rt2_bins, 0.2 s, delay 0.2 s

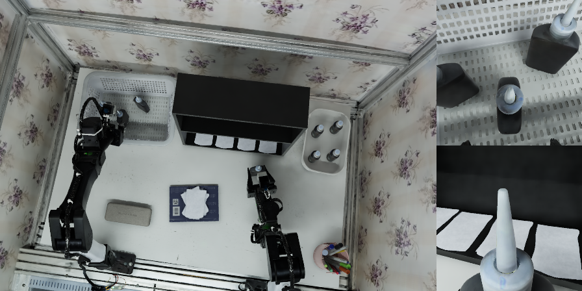R 415 -166 83, 92 35 -16, 35 -94 0, 53. L 476 366 115, 71 -3 -71, -4 -100 0, 52. Camera 157 -62 1481, 22 4 -97, 20 -98 1

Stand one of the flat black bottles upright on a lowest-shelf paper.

0 131 123 126 128 130 116 125 128 128 128 128 128 128 114
